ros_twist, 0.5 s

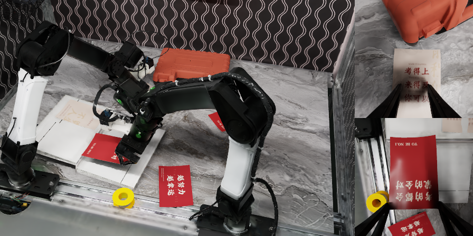R 121 17 94, 5 39 -92, 99 -12 0, 91. L 435 92 21, 45 -22 -87, -44 -90 0, 51. Camera -569 -286 938, 70 17 -70, 23 -97 0

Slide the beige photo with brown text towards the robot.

right_twist: {linear: {x: 0.000, y: 0.000, z: 0.000}, angular: {x: 0.00, y: 0.00, z: 0.00}}
right_gripper: {position: 0.088}
left_twist: {linear: {x: 0.001, y: -0.012, z: 0.014}, angular: {x: -0.03, y: -0.02, z: 0.01}}
left_gripper: {position: 0.052}
